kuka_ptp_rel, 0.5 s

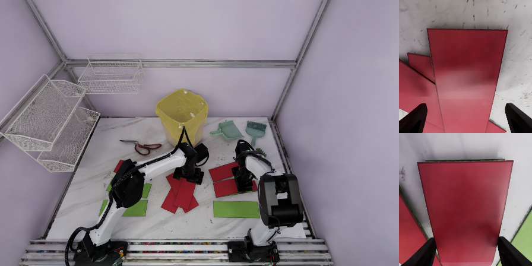R joints 3 95 57 -52 -1 85, 276 -284 33, 0 0 -100, -99 -15 0, 73. L joints -49 134 114 -71 0 -35, 295 -38 33, -1 1 -100, -25 -97 -1, 89. Camera -109 -81 905, 63 -1 -78, 0 -100 1

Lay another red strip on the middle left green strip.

R: PTP_REL {A1 -0.09, A2 0.36, A3 -0.68, A4 1.10, A5 0.00, A6 -0.07}
R: GRIP(67.9)
L: PTP_REL {A1 -0.06, A2 0.23, A3 -0.60, A4 0.86, A5 0.00, A6 -0.06}
L: GRIP(88.7)
